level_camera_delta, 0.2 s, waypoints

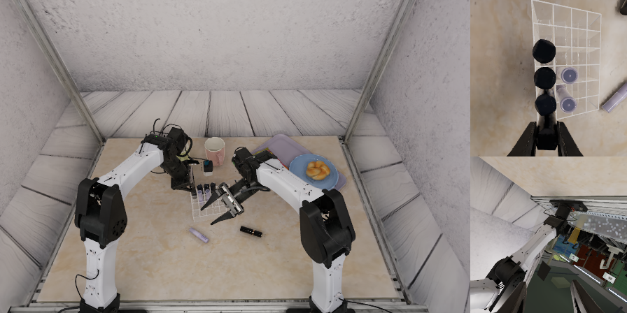R -75 673 366, -81 36 -46, 58 43 -69, 45. L -159 773 532, 33 94 4, 15 -1 -99, 19. Camera 884, 0 75 66, 100 0 0

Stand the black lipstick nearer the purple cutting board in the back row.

R500499500500500500501 L502510504500498501487
